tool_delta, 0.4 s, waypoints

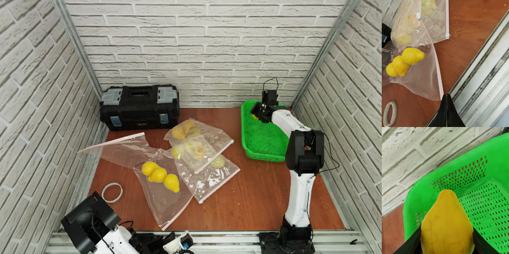R 369 771 729, 7 73 68, 84 33 -43, 57. L -68 811 143, 26 62 74, 56 53 -64, 0. Camera 883, 0 78 63, 100 0 0

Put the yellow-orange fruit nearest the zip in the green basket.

R479510534502497500495 L500500500500500500500
